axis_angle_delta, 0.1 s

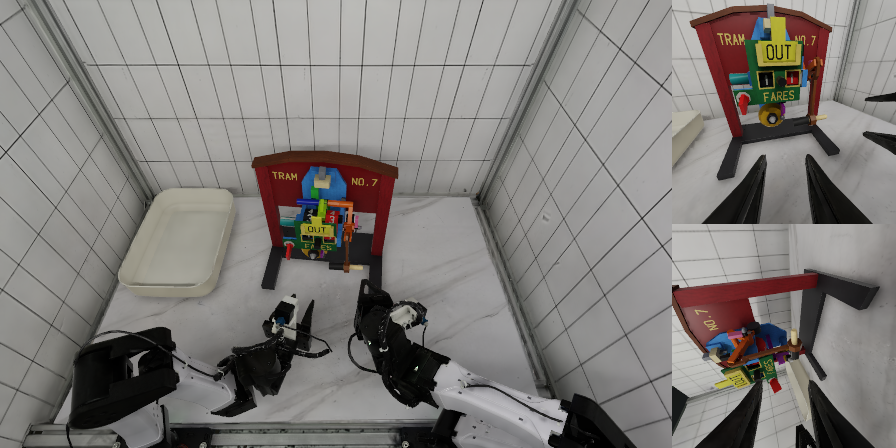R 271 -129 178, 94 18 -28, -30 7 -95, 45. L 255 12 160, 95 -32 0, -32 -95 -2, 40. Camera -120 -62 880, 64 0 -76, 0 -100 0

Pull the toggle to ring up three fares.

right position: -0.8 -0.7 -1.4; rotation: -0.81 0.50 -0.32 3.0; gripper: 4.6
left position: -0.3 0.3 0.6; rotation: -0.80 -0.50 0.33 0.7; gripper: 4.1
